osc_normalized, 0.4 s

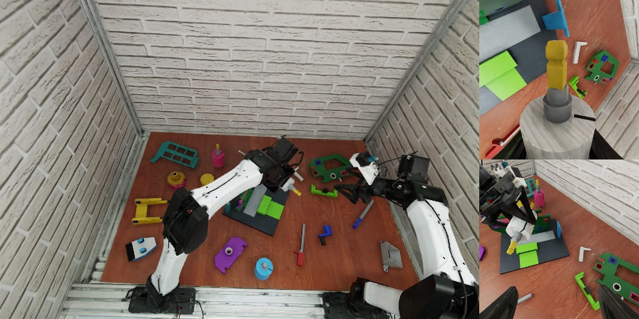R 320 -255 269, 56 65 -51, 77 -64 4, 80. L 360 -74 191, 36 -40 -84, 58 -60 54, 53. Camera -111 93 905, 61 -2 -79, 2 -100 4

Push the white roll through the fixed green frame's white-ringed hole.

[-0.051, -0.083, -0.045, 0.004, 0.037, -0.133, -0.74, -0.040, -0.060, -0.202, 0.012, 0.000, 0.343, 0.12]
